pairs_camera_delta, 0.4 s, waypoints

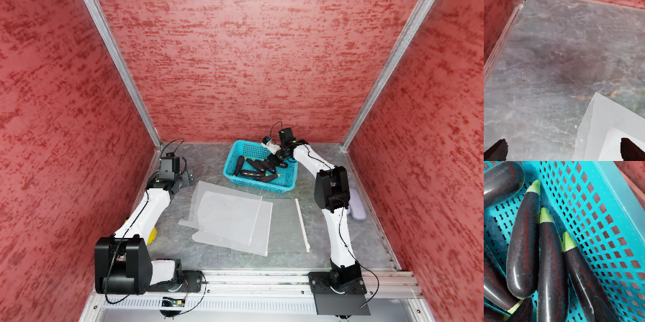R 156 -10 1034, -35 20 91, 67 -63 40, 48. L -278 76 854, -18 -5 98, 97 -19 17, 91. Camera 880, 0 -64 -77

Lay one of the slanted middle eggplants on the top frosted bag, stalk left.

R: position x=+3 y=+58 z=+43 rotation rx=-8.6 ry=-0.1 rz=-3.6 grip=+1 | L: position x=+0 y=+0 z=+0 grip=+1
